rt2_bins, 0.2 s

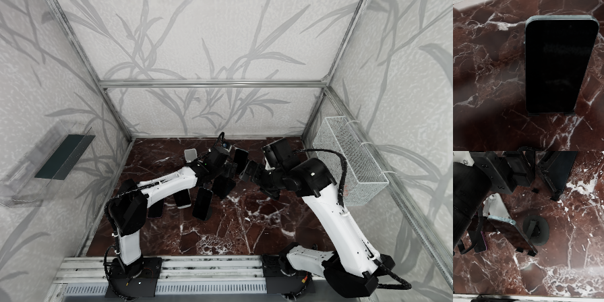R 204 -151 333, 39 42 -82, -27 -80 -54, 93. L 402 -61 177, 69 -35 -63, -44 -90 1, 93. Camera -123 -57 890, 64 -1 -76, -1 -100 0

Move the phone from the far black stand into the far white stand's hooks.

0 128 128 128 128 128 128 2 128 128 128 127 129 129 2
